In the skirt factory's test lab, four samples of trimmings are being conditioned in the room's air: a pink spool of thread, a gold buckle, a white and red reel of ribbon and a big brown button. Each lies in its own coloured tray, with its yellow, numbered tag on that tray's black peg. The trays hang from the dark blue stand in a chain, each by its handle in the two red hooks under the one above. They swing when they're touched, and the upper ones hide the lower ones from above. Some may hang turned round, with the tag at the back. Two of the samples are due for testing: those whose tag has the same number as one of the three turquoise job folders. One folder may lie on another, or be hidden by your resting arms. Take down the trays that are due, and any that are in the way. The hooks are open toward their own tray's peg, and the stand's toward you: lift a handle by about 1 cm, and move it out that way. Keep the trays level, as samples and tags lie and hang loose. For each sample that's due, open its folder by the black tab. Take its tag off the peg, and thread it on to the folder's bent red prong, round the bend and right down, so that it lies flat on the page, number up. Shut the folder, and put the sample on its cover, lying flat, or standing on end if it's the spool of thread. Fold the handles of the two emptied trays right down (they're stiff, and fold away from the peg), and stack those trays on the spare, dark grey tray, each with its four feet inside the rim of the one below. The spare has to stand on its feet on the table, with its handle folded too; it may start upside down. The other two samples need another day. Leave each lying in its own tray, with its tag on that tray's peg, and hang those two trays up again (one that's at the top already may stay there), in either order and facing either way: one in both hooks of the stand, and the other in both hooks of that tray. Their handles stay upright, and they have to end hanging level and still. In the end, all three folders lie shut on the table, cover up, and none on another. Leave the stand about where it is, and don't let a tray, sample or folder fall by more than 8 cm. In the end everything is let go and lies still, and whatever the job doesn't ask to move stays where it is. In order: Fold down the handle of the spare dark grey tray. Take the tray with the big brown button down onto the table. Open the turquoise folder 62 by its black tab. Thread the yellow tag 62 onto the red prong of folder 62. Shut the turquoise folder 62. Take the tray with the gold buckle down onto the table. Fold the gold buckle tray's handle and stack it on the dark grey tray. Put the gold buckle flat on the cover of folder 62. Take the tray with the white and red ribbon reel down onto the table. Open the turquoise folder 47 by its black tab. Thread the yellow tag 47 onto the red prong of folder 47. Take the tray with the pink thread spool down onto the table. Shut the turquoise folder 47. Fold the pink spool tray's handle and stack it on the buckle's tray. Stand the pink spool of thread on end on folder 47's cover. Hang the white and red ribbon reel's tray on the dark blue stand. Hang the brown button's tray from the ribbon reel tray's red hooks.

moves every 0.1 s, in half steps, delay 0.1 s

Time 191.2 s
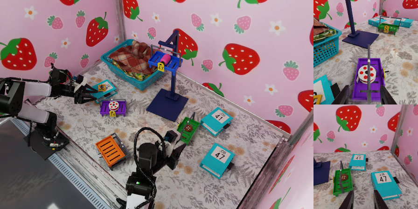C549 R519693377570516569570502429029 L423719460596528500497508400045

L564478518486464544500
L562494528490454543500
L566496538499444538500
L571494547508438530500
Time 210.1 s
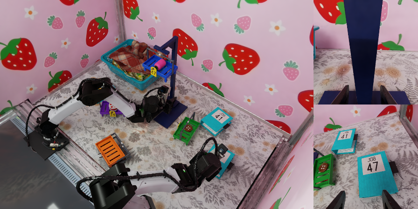C549 R553716374547551572569529434053 L517741471565512575576501435045

R543510513505480512500 L479476468
R546516510503480516500 L478460469
R565526507501480523500 L471458467
R539526505500482521500 L479464473
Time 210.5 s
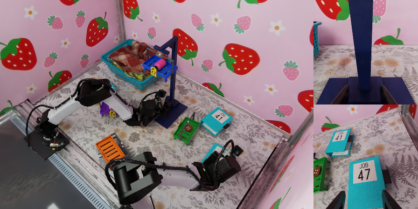C549 R567720374539554574570535438053 L513741466565512575575502434045

R529532506500480527500 L474468467
R531534505501478534500 L467472463497502497500
R535534504501482534500 L465474464
R505550506500484530500 L457460458496506498500
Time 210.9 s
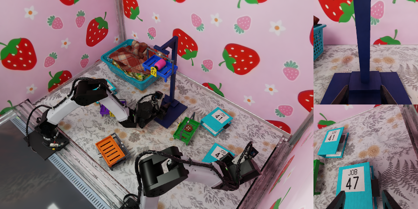C549 R579724374529559575569542441053 L508739460566513574575503434045

R468558515501486526500 L447450456495510497500
R462552518504488520500 L447452461494510500500
R468536515503490516500 L449448460493514498500
R469524514505490512500 L447452456493518501500
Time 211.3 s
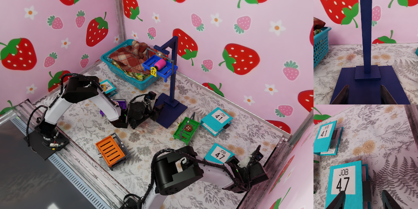C549 R578730374524562575567545441053 L501733455568513572573503431045

R474514513505492509500 L446464457493520504500
R475514511505492509500 L447462459493524507500
R475514511504492510500 L446462460493530507500
R475514511504492510500 L446470463492530509500
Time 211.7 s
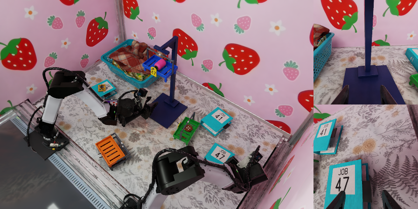C549 R578731375523562575567546442053 L491723450574514565566501425045

R475514508504494510500 L448462474495538510500
R480512504502496509500 L450460486495546510500
R486508502501498507500 L464478489496540511500
R493504501 L462476499499544511500
